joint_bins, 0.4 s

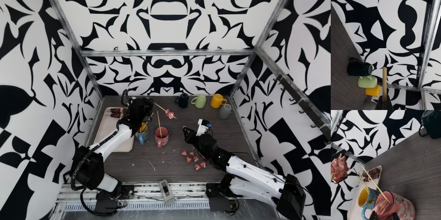R joints 48 55 32 6 19 52, 269 -88 230, 85 45 -26, 15 -70 -70, 17. L joints -26 86 64 9 -7 -86, 445 107 280, 91 -33 -25, 20 -18 96, 3. Camera -128 41 909, 62 -2 -78, -2 -100 1

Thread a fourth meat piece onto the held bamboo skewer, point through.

149 169 109 242 161 128 39 128 128 128 128 128 128 0
